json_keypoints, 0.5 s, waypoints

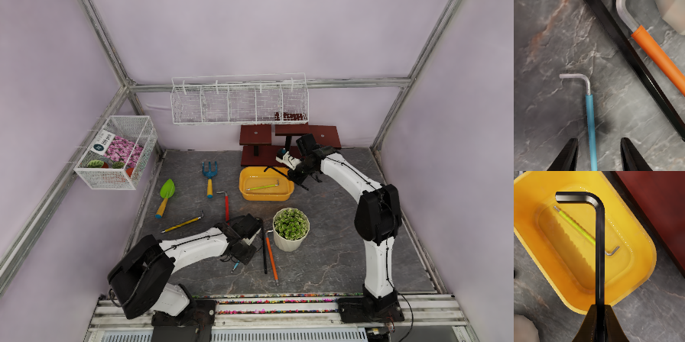R 463 -80 136, 31 37 -88, 78 -62 2, 8. L 189 109 35, 17 -16 -97, -59 -81 3, 42. Camera -109 59 884, 63 0 -78, -1 -100 -1
{"right": {"points": [425.9, -123.6, 241.8, 452.0, -71.2, 136.1, 473.8, -88.5, 136.6]}, "left": {"points": [168.9, 128.4, 151.6, 171.2, 84.2, 35.8, 207.7, 134.8, 34.0]}}

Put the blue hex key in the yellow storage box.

{"right": {"points": [457.0, -74.5, 229.2, 481.6, -18.3, 125.5, 498.4, -29.2, 125.6]}, "left": {"points": [163.7, 132.3, 135.0, 172.3, 89.2, 19.0, 206.5, 142.6, 19.0]}}
